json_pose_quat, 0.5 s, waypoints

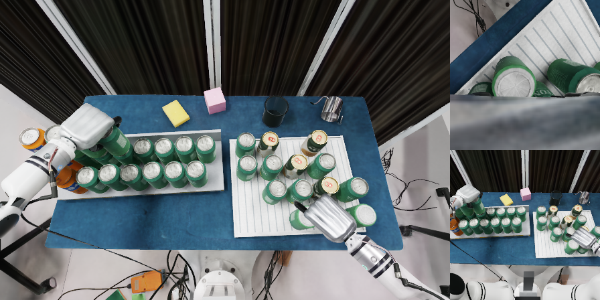R 291 -260 160, 9 16 -98, 61 77 18, 85, tips -28 78 137, -35 147 143, -42 84 99, -60 84 95, -65 80 62. L 481 313 258, 11 -8 -99, 82 -55 14, 61, tips 18 84 133, 32 135 144, 34 83 89, 46 79 72, 62 74 65. Camera 198 -12 861, 38 0 -93, 1 -100 0
{"right": {"position": [0.291, -0.260, 0.160], "rotation": [0.015, 0.328, 0.940, 0.093], "gripper": 0.085, "thumb": [-0.028, 0.078, 0.137], "index": [-0.035, 0.147, 0.143], "middle": [-0.042, 0.084, 0.099], "ring": [-0.060, 0.084, 0.095], "little": [-0.065, 0.080, 0.062]}, "left": {"position": [0.481, 0.313, 0.258], "rotation": [0.064, 0.881, 0.468, 0.031], "gripper": 0.061, "thumb": [0.018, 0.084, 0.133], "index": [0.032, 0.135, 0.144], "middle": [0.034, 0.083, 0.089], "ring": [0.046, 0.079, 0.072], "little": [0.062, 0.074, 0.065]}}

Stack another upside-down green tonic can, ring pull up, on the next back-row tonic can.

{"right": {"position": [0.286, -0.268, 0.151], "rotation": [0.024, 0.327, 0.943, 0.065], "gripper": 0.092}, "left": {"position": [0.482, 0.318, 0.249], "rotation": [0.063, 0.880, 0.470, 0.034], "gripper": 0.014}}
